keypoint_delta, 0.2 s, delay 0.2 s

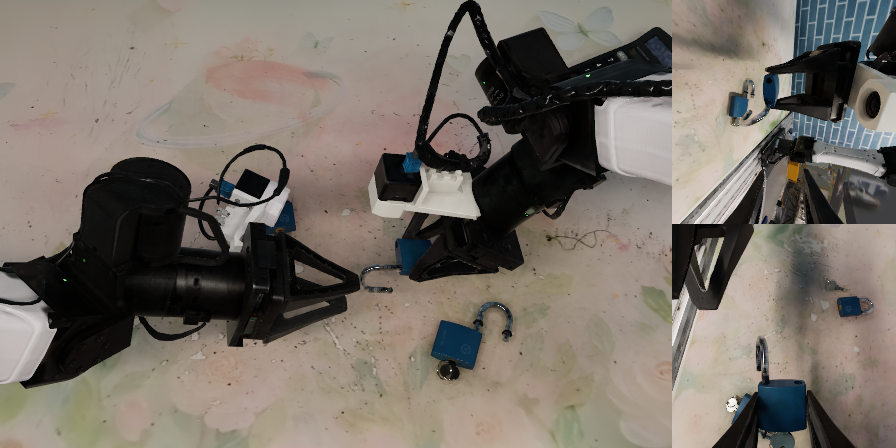R 72 608 372, -63 77 -8, -10 2 100, 37. L -6 570 310, 94 32 10, 32 -95 5, 31. Camera 716, -1 83 56, 100 1 0

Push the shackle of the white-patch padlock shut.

R503495495487491527493490453 L500500500501496500499504500
